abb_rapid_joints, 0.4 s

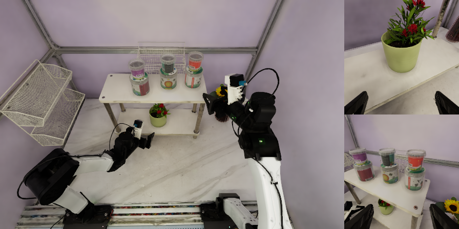R joints -1 57 77 -26 -28 -2, 307 -228 473, 89 46 -8, 46 -89 -2, 77. L joints -37 91 34 39 -10 -2, 362 64 144, 85 -43 -32, -46 -89 -1, 91. Camera -133 -60 885, 64 -2 -77, -2 -100 1
T_ROB_R: MoveAbsJ [-1.0,56.6,77.3,-26.1,-27.7,-1.7], vmax, fine, tool0;
T_ROB_R: g_MoveTo 77.0;
T_ROB_L: MoveAbsJ [-37.2,90.8,33.5,38.8,-10.0,-1.7], vmax, fine, tool0;
T_ROB_L: g_MoveTo 91.4;

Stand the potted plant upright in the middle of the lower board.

T_ROB_R: g_MoveTo 77.5;
T_ROB_L: MoveAbsJ [-37.1,90.9,33.2,40.5,-10.0,-1.9], vmax, fine, tool0;
T_ROB_L: g_MoveTo 92.6;
